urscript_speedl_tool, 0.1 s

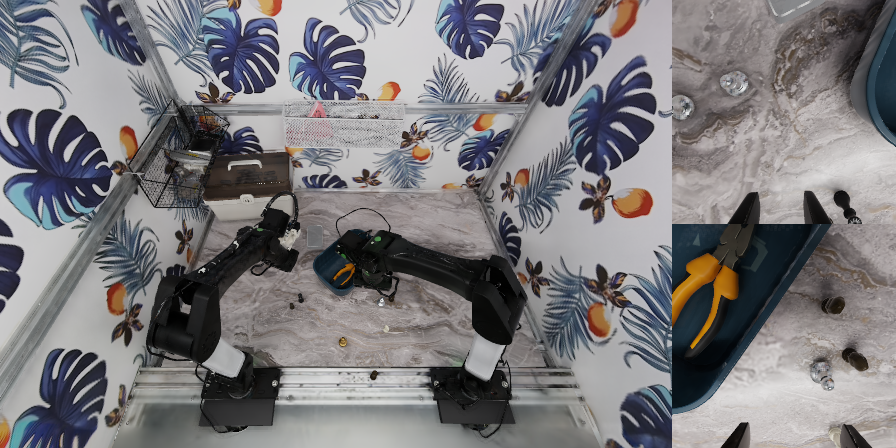R 103 753 388, 9 97 22, 98 -5 -17, 51. L -158 762 464, 13 94 31, 92 0 -39, 27. Camera 875, 0 78 63, 100 1 0

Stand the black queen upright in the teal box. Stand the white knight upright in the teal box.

speedl(in_tool([-0.164, 0.067, -0.050, 0.45, 0.25, -1.34]), a=5) # right
rq_move(144) # right
speedl(in_tool([-0.082, 0.093, -0.026, -0.14, 0.09, 0.32]), a=5) # left
rq_move(179) # left
